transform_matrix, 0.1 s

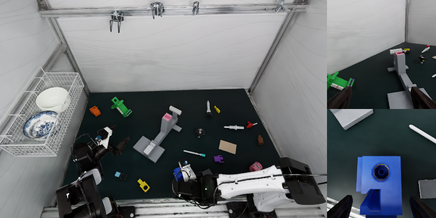R 115 -24 68, 52 18 -83, 32 -95 -1, 85. L 303 271 193, 75 -66 0, -66 -74 -13, 89. Camera -129 82 875, 64 -2 -77, -4 -100 -1
right matrix: 0.793 0.316 0.521 0.115 0.260 -0.949 0.181 -0.024 0.551 -0.008 -0.834 0.068; gripper: 0.085
left matrix: -0.085 -0.659 0.748 0.303 -0.095 -0.741 -0.664 0.271 0.992 -0.127 0.000 0.193; gripper: 0.089

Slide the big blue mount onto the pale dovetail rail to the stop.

right matrix: 0.799 0.319 0.510 0.116 0.264 -0.948 0.178 -0.023 0.541 -0.008 -0.841 0.066
left matrix: -0.085 -0.659 0.748 0.303 -0.095 -0.741 -0.664 0.271 0.992 -0.128 0.000 0.193
